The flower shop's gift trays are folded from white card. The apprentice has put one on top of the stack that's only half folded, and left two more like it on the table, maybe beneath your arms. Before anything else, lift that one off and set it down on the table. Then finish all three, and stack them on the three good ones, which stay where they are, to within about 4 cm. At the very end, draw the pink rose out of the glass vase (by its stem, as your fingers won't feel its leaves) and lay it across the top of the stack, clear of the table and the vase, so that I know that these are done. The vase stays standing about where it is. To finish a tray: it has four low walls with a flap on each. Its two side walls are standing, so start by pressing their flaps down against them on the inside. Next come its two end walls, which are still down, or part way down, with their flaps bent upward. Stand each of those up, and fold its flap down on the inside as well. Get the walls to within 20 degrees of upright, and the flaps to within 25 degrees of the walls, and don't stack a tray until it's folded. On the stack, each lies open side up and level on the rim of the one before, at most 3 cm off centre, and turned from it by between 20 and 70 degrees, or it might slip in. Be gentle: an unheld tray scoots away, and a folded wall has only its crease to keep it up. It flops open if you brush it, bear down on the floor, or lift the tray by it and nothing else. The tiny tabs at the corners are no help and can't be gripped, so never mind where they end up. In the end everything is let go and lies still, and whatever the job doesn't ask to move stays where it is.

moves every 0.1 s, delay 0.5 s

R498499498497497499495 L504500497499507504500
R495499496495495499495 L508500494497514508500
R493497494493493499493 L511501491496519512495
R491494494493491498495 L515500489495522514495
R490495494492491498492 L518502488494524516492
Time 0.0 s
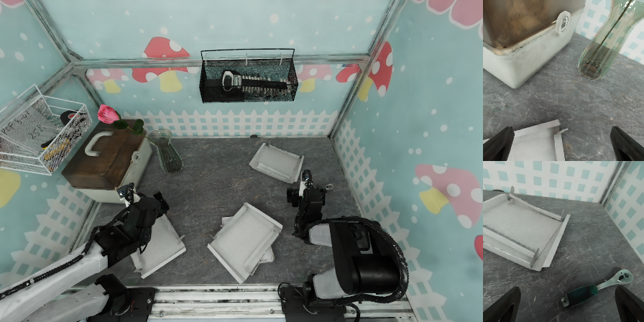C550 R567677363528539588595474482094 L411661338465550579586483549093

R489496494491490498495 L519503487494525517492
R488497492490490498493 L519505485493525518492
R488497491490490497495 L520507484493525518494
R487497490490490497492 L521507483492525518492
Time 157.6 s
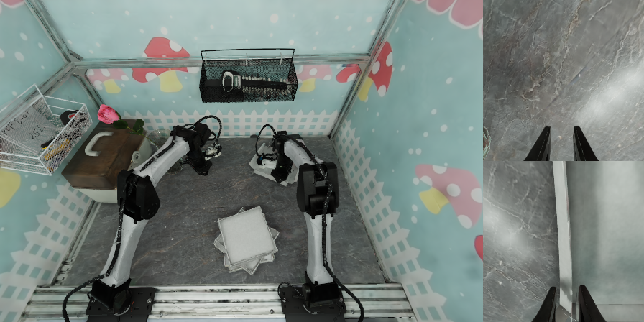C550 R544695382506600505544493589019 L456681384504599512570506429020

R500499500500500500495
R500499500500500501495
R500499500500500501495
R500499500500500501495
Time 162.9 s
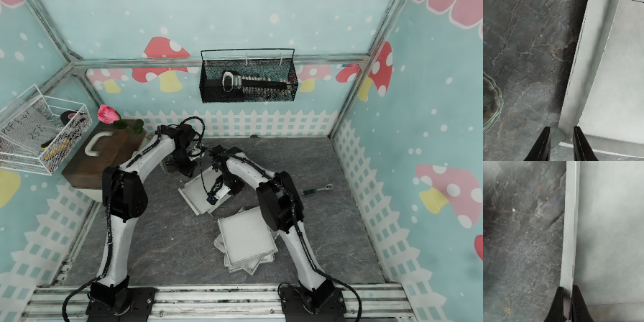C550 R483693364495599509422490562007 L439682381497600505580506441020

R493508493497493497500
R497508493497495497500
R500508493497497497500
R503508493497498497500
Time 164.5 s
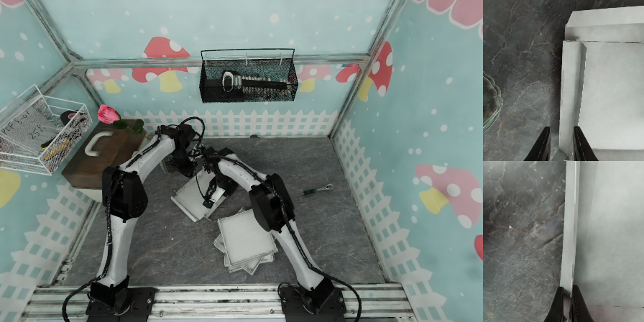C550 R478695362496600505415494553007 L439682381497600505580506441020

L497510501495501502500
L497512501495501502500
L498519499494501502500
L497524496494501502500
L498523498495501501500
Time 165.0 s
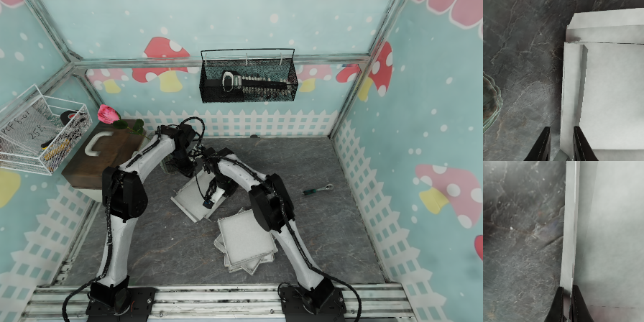C550 R478695362496600505415494553007 L439682381496600504580506441020

L498523499496501501500
L498524501497501501500
L498524501
L498522502
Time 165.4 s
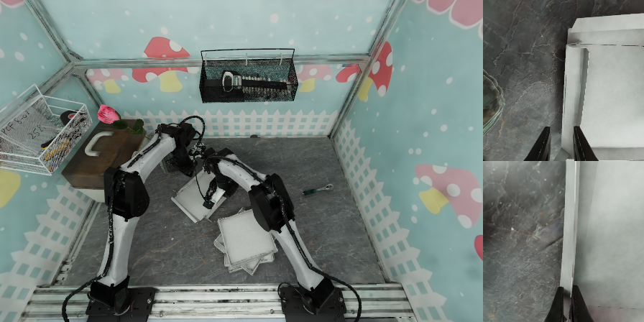C550 R478695362496600505415494553007 L439682381496600503580505441020

L499519502
L499517502
L499516502
L499515501
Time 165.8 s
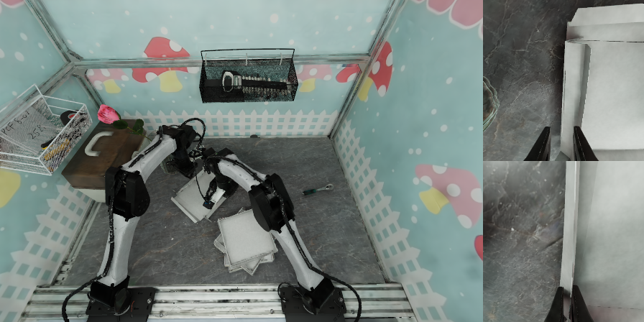C550 R478695362496600505415494553007 L439684380495600502580505440020

L499515501
L499513501
L499510501
L499505501
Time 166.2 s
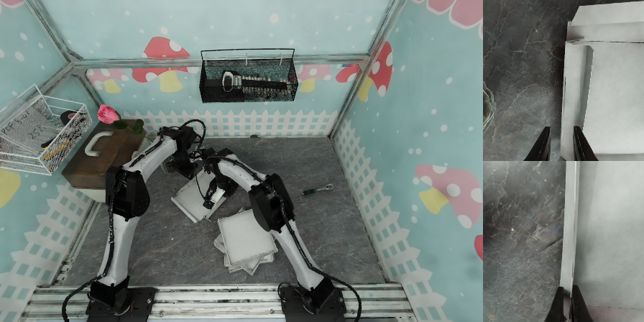C550 R478695362496600505415494553007 L439685380495600502580505441020

hold
L499498501
L499498501
L500498501
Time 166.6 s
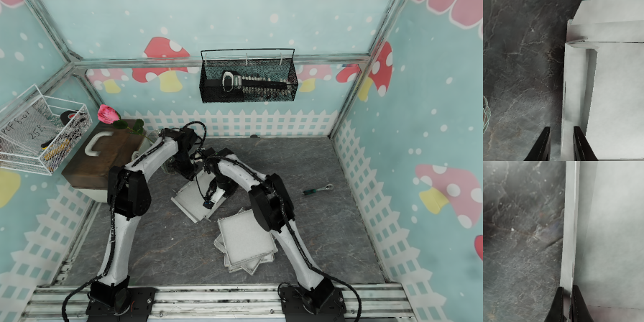C550 R478695362496600505415494553007 L439689380495600500580504440020

L500498501
L500498501
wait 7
L501504499
L501509499
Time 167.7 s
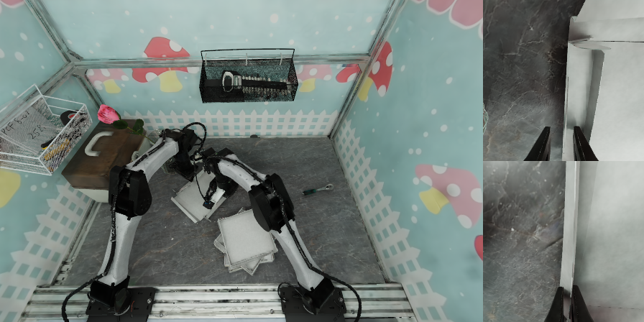C550 R478695362496600505415494553007 L438689381495600500580504440020

L501512499
L500515498
L500514497
L500514497
L500512497
L500512497
L500511497
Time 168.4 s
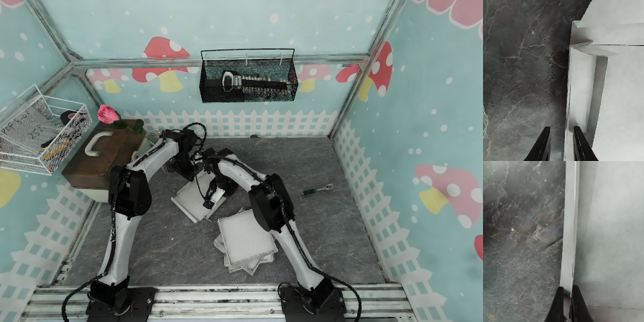C550 R478695362496600505415494553007 L438691381495600501580504440020

L500510497
L503510495499500500495
L505509493499500500495
L506509492499500501492
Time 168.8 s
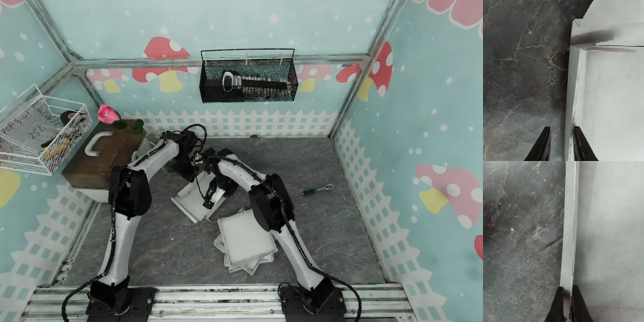C550 R478695362496600505415494553007 L438692381495600501580504440020

L505509493499500501493
L502509495499499501494
L500509496499499501495
L501509496499499501495
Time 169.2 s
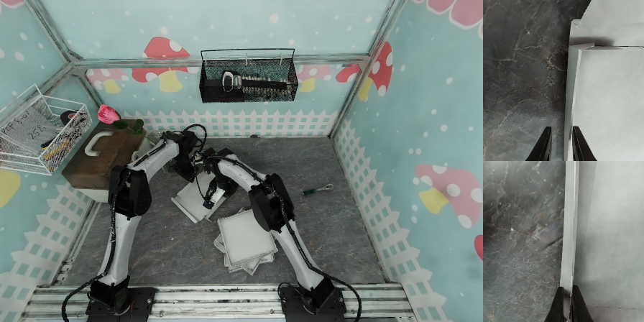C550 R478695362496600505415494553007 L439692381496600501580504440016

L500509496
L500509497
L500509497
L500506497499499502506
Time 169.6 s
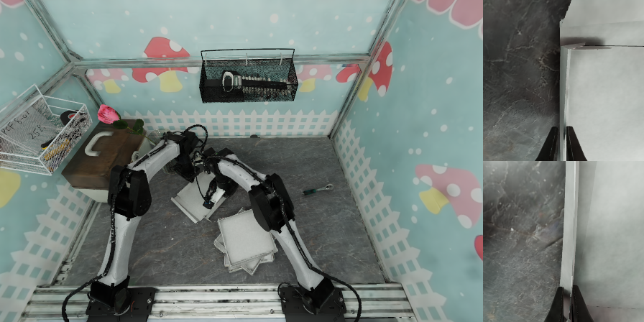C550 R478695362496600505415494553007 L440692380497600500579503439003

L500504497
L500504497
L500504497
L500504497
L500504497
L500504497
L499504497
L498504498
L498504498
R498497498 L498500498
R495494496 L498497498
R494491497 L498497498
R492488499 L498497498
R490487500 L499497498
R490490501 L500497499
R491497501 L501497499
R493501500498501498500 L502498500
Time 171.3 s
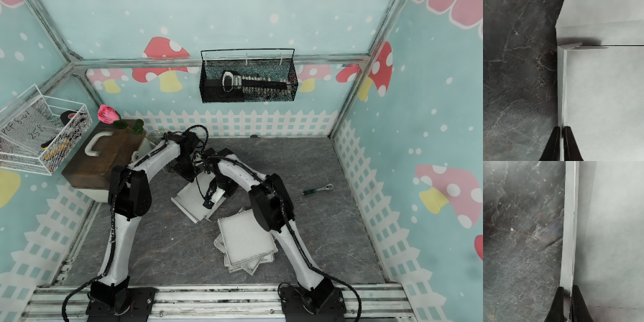C550 R478695362496600505415494553007 L440692380496600501579504439002

R496503497497501497520 L502499500
R499504495498501497520 L502499500
R500504495498501497513 L502499501
R500504495
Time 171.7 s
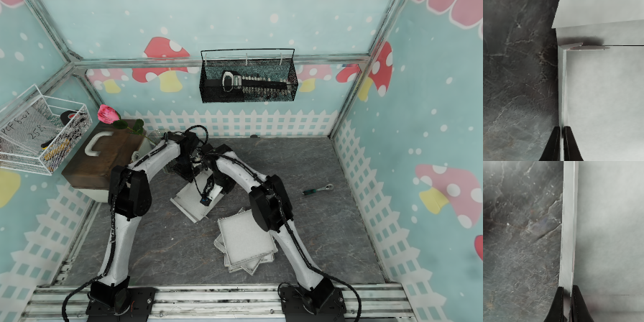C550 R475690364494600507415491552007 L439692379494600500580505440002

R500504496
R499504497
R500495498501500500500
R501485499503500502500
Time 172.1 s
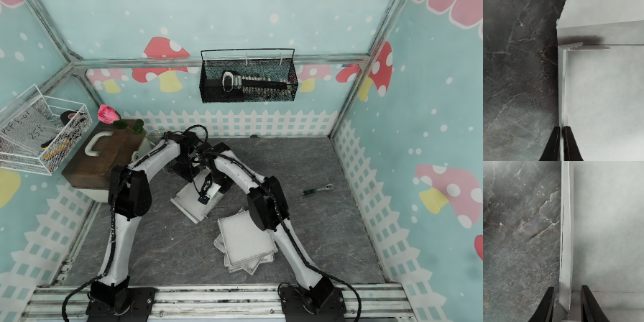C550 R474690365494600506416492553026 L439691379494600500580505441002

R502484500504500502500
R504476500505501503500
R504469501506502504500
R503469501506502504500
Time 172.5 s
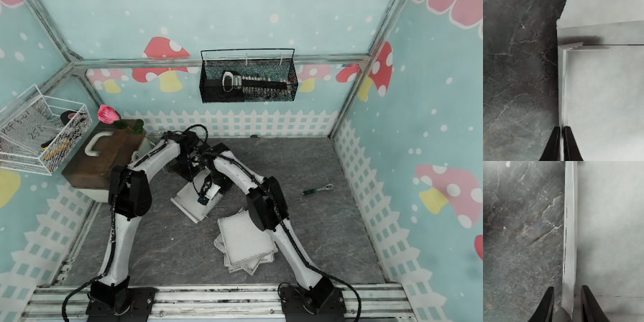C550 R474691363496600505416494553026 L439691380494600500580505441002

R505475501505503503495
R507482500503503502495
R508487498502503501492
R509487499502503500495
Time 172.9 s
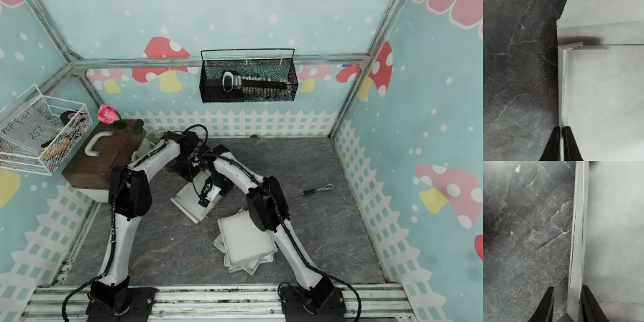C550 R475690361496600504416495554026 L439691380494600500580505440002

R509485499502503501500
R509484500502503501500
R508484500502502501500
R506484502503501501500
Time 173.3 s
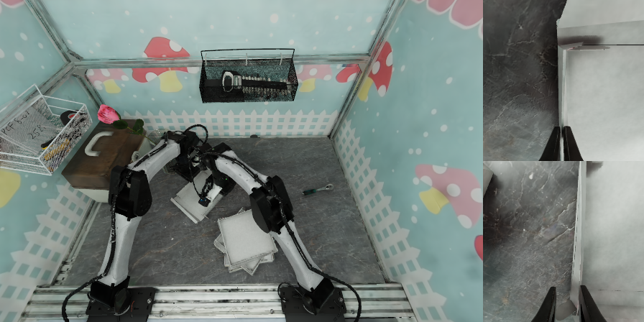C550 R477687360497600504417495555020 L439691380494600500580504440002

R505485502503501501500
R506485502503501501500
R505484502503501502500
R505484502503501502500
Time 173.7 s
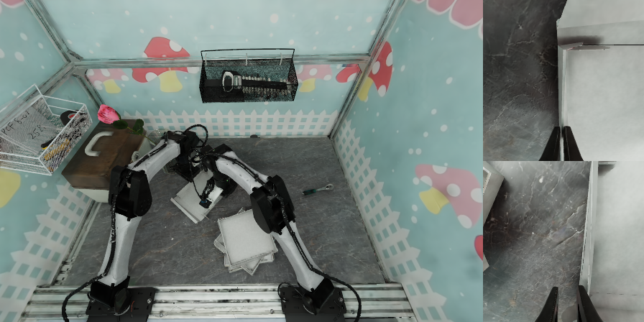C550 R478688358498600503418497557017 L439691380494600500580504440002

R503485504503501502500
R502491504
R501499502
R500502500
R499502500
R499502500
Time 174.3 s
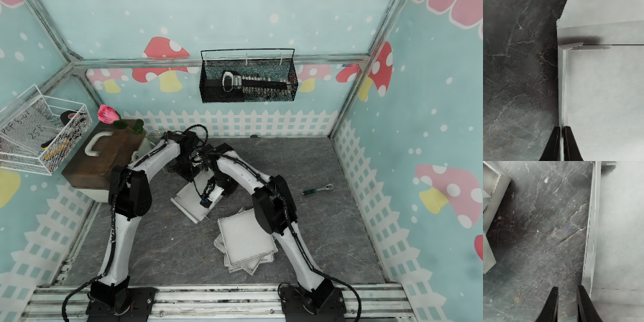C550 R479683358496600505418494557017 L439691380494600500580504440002

R499502500
R499502500
R499502500
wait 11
R503507500500499500500
R505513499500497500500
R505518498
R504516499
R498507505502498502500
R495503507502499502500
